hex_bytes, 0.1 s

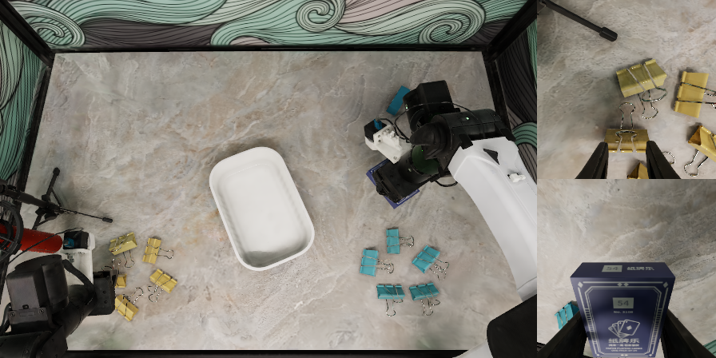R 244 655 203, -4 100 4, 83 2 55, 58. L -325 697 23, -3 90 44, 100 0 7, 36. Camera 753, -1 95 30, 100 1 0

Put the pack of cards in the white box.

8157938017FB7F8808D3D8168007E07FE80A8059C8
